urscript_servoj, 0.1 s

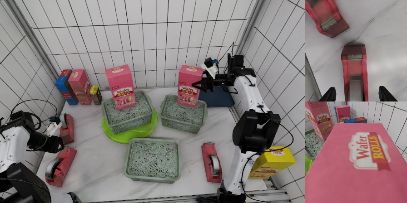R joints -12 117 116 -54 -66 -52, 486 -251 290, 41 84 -34, 90 -44 -1, 61. L joints 31 82 68 -65 9 43, 255 425 140, 23 -6 -97, -22 -97 1, 57. Camera -94 -15 818, 66 -2 -75, -6 -100 -2
servoj([-0.2145, 2.0336, 2.0181, -0.9406, -1.1452, -0.9129]) # right
rq_move(87) # right
servoj([0.5428, 1.4385, 1.1916, -1.1429, 0.1649, 0.7467]) # left
rq_move(98) # left

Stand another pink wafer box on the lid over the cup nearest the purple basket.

servoj([-0.2154, 2.0665, 1.9919, -0.9321, -1.2313, -0.9653]) # right
rq_move(116) # right
rq_move(100) # left
